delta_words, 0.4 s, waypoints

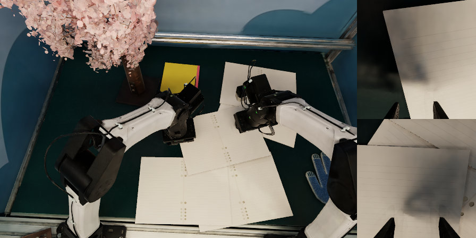R 239 743 368, -6 96 26, 96 -1 28, 52. L 18 748 306, 16 99 1, 98 -16 11, 39. Camera 781, 1 89 46, 100 -1 0

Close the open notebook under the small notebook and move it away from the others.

R left 1 down 30 near 17 tipnear 4 ccw 1 tipleft 1 open 1 L left 2 down 2 near 4 tipnear 1 tipleft 1 open 1
